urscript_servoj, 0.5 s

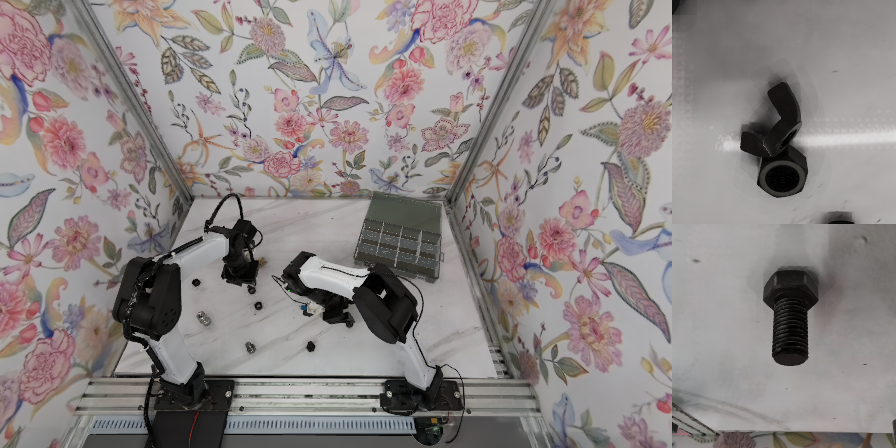R joints 55 120 90 -92 20 -29, 202 -114 95, -2 -60 -80, 100 -3 -1, 55. L joints -15 104 71 -57 0 -13, 311 220 63, 0 0 -100, -4 -100 0, 38. Camera -135 -69 899, 64 0 -77, 0 -100 0
servoj([0.9607, 2.0864, 1.5790, -1.6090, 0.3436, -0.5004]) # right
rq_move(105) # right
servoj([-0.2666, 1.8185, 1.2442, -0.9947, 0.0033, -0.2194]) # left
rq_move(152) # left

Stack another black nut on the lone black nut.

servoj([0.9596, 2.0880, 1.5799, -1.6270, 0.3425, -0.5013]) # right
rq_move(104) # right
servoj([-0.2757, 1.8482, 1.2297, -0.9602, 0.0055, -0.2229]) # left
rq_move(151) # left
